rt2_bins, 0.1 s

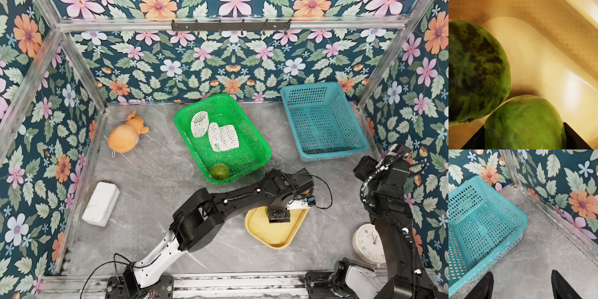R 322 -425 195, 78 -33 -53, -52 -82 -25, 57. L 233 -135 51, 9 -13 -99, -100 -2 -9, 68. Camera -87 50 965, 53 -1 -85, -2 -100 0

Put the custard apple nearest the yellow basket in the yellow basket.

0 128 128 128 128 128 128 97 128 128 128 128 128 128 99
